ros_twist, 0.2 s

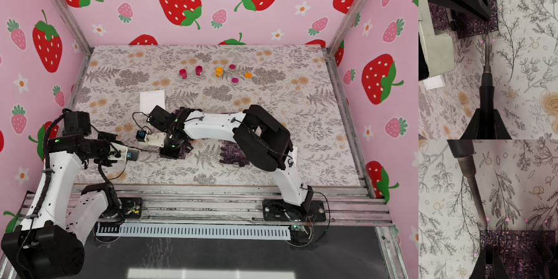R 198 139 32, 4 40 -92, 99 -10 0, 9. L 181 274 93, 42 -30 -86, -86 17 -48, 15. Camera -168 -40 832, 46 2 -89, 2 -100 -2

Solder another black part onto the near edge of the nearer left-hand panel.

right_twist: {linear: {x: 0.000, y: 0.000, z: -0.017}, angular: {x: 0.00, y: 0.00, z: 0.00}}
right_gripper: {position: 0.000}
left_twist: {linear: {x: 0.000, y: -0.006, z: -0.012}, angular: {x: -0.01, y: -0.02, z: 0.00}}
left_gripper: {position: 0.000}
